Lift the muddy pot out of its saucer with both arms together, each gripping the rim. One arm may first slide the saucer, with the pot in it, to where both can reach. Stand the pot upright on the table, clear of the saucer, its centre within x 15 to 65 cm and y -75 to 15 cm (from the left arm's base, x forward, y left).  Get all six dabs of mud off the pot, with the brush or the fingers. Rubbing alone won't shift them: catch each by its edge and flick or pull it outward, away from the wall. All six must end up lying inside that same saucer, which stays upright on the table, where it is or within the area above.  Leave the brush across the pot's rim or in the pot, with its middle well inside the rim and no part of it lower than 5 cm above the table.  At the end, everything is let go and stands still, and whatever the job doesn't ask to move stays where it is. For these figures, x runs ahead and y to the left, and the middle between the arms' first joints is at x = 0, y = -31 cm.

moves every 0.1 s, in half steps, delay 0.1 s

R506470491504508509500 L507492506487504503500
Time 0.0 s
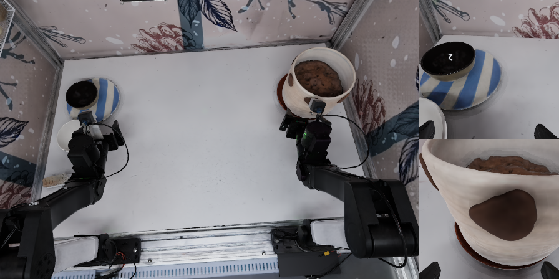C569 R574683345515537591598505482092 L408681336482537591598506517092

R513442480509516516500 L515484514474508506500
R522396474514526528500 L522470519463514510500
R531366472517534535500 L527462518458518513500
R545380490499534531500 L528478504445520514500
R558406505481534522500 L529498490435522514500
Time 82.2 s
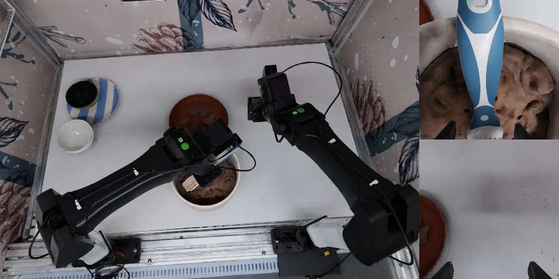C569 R538666345496578563600499507067 L496670293517598511555500417054

L495412497
L496382499
L476404497498500502510
L452448493490502508510
L410496490485506511510
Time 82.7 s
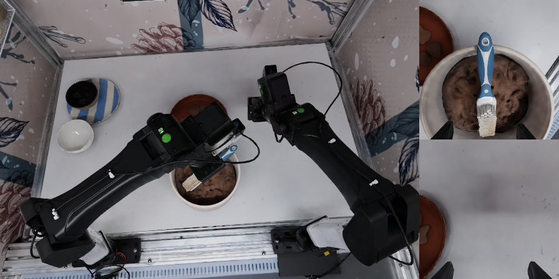C569 R538666345496578563600499507067 L497650294523596515555500417061

L380496497487508501505
L352486499497510487500
L346476500507512477500
L354476503523510472500
L366480510533510473500
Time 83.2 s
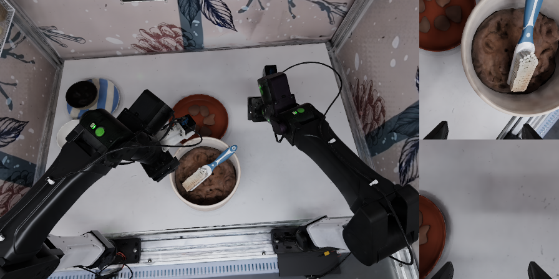C569 R538666345496578563600499507067 L467648295524596514559497419068

L396488513537510480500
L420488519538510486500
L467492517527514490500
L496496518514516493500
L515498516505514495500
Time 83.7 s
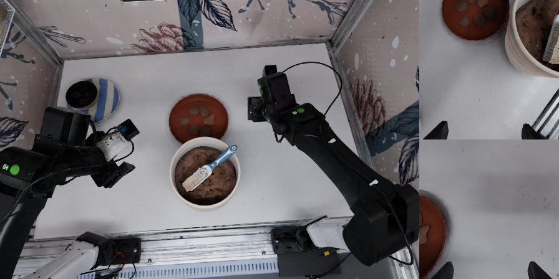C569 R538666345496578563600499507067 L445645295532589534561508421068

L515502514501510494500
L514504511499508496500
L512504511499506496500
L508504508
L505502505
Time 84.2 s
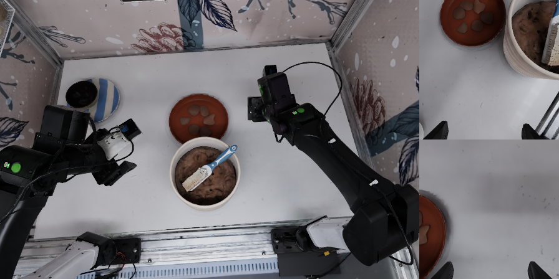C569 R538666345496578563600499507067 L446645296535588534557508418068

hold
hold
hold
hold
hold
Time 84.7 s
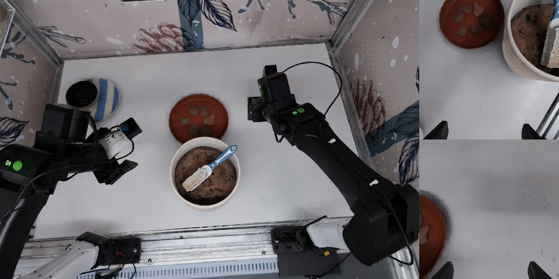C569 R538666345496578563600499507067 L447645297536587534557508418068

hold
hold
hold
hold
hold
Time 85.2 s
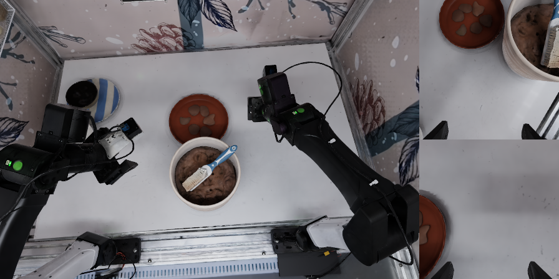C569 R538666345496578563600499507067 L447645297536587533557508418068

hold
hold
hold
hold
hold
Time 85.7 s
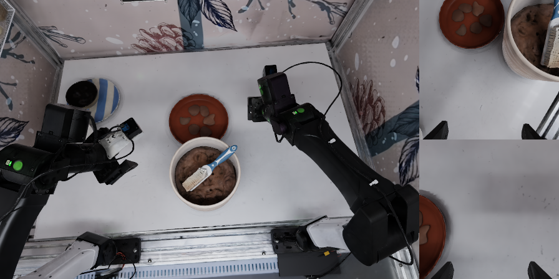C569 R538666345496578563600499507067 L447645297536587533557508418068

done
